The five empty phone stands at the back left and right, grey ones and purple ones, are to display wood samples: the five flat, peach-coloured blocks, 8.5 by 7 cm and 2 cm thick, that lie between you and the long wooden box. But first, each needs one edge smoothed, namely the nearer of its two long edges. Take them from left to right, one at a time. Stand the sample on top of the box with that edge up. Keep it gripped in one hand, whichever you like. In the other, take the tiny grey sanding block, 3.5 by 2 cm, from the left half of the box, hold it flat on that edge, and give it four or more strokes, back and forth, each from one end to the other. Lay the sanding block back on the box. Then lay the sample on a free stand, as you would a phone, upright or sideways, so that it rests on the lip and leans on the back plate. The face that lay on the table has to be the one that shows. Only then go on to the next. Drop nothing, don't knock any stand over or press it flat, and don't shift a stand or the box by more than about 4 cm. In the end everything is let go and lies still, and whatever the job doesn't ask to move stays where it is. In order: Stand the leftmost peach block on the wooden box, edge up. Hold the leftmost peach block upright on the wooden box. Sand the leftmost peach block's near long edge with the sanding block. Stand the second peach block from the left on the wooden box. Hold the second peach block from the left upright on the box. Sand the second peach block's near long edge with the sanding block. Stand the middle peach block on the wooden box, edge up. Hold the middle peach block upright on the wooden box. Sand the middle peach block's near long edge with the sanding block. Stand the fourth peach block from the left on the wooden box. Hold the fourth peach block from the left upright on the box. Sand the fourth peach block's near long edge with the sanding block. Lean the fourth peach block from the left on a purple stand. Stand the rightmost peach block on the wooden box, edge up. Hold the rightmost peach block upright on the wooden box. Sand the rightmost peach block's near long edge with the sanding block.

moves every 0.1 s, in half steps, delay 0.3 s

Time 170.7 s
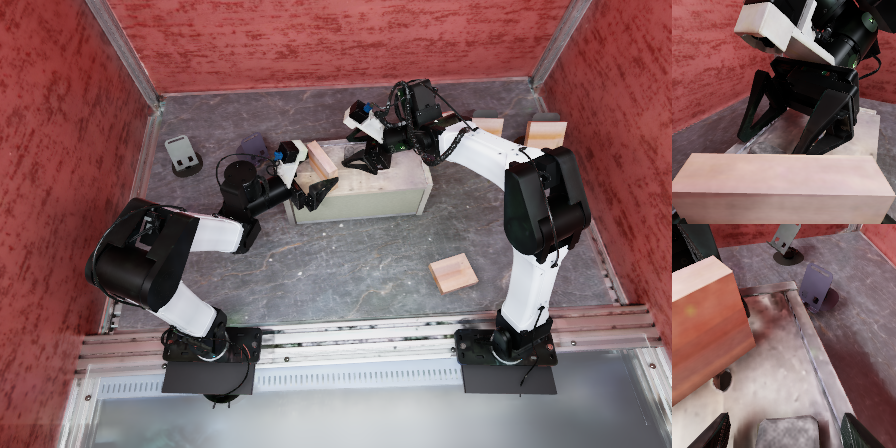C563 R501669388415551513515500599064 L494663371582505557557502418086

R500500500500498500460 L500504498
R500500500500498500460 L500504500
R500500500500500500460 L500504500
R500498500500500500465 L500504500
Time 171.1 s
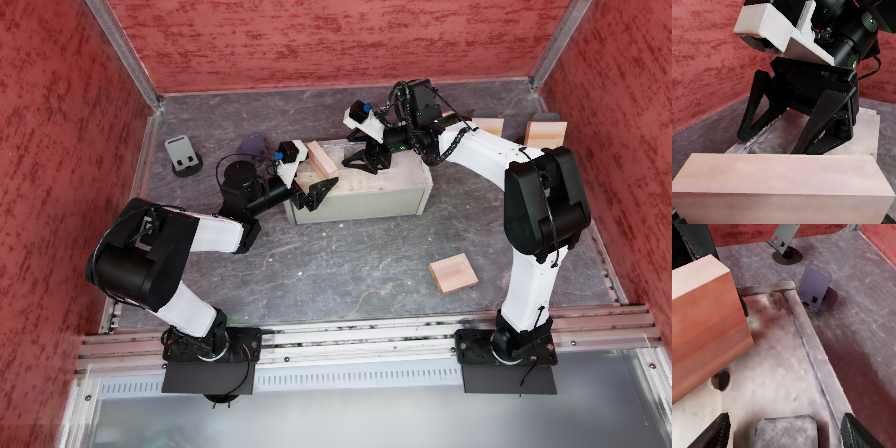C563 R501669388415551514515499599064 L494663371582505557557502418086

R500498500500500500465 L500504500
R500498500500500500465 L500504500
L500504500
L500504500
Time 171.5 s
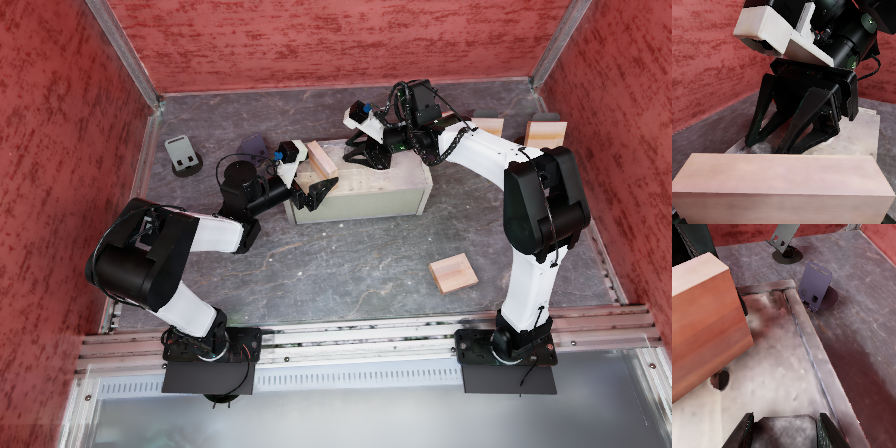C563 R501669388415551513515500599035 L494663371582506557557502418086

R500470498 L500504500
R500444498 L500504500
R493406481500494500490 L500504500
R489374465502490502490 L500504500
R483356440502484502490 L500504500
R480346420502478502490 L500504500
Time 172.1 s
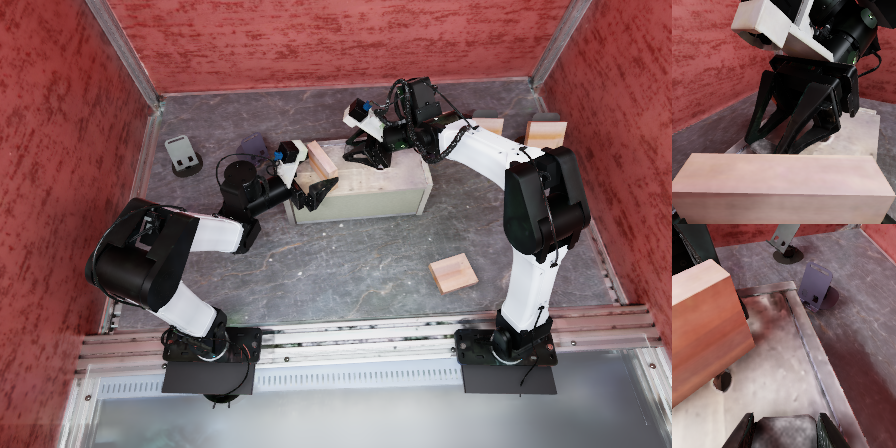C563 R501669388415552513515501599035 L494663371582506557557502418086

R460384423502482502490 L500504500
R445434431500486502490 L500504500
R440480443496492502490 L498504500
R459492467 L498504500
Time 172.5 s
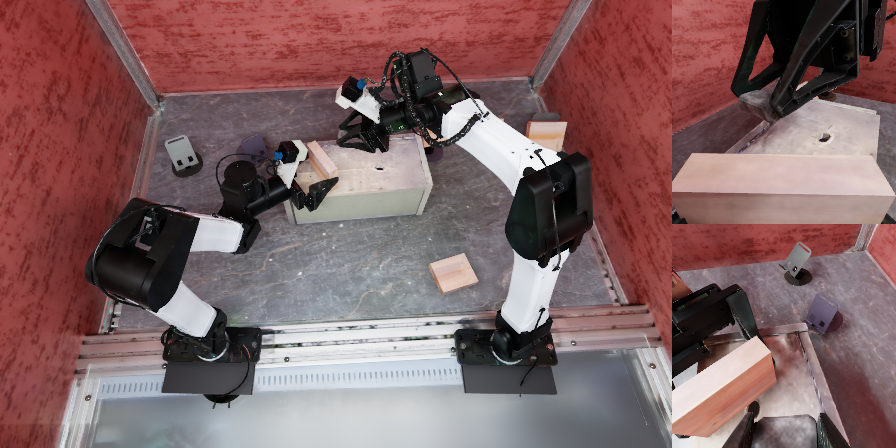C563 R497650384415552509510499600035 L494663371582506557557502418086

R472498498 L500504500
R478504518 L500504500
R480508528 L500504500
R480506530 L500504500
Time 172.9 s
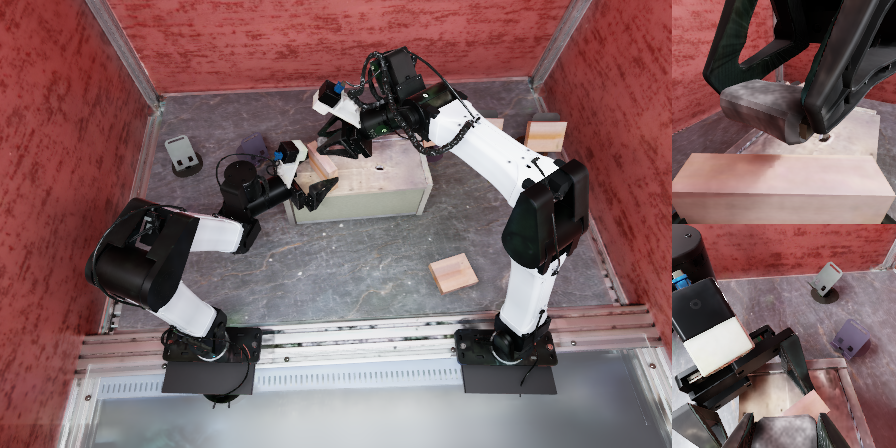C563 R487646375414552501502500600035 L494663371582506557557502418086

R482494527506504504490 L500504500
R484484519508502505490 L500504500
R485482517508502505490 L500504500
R484484519506502504490 L500504500
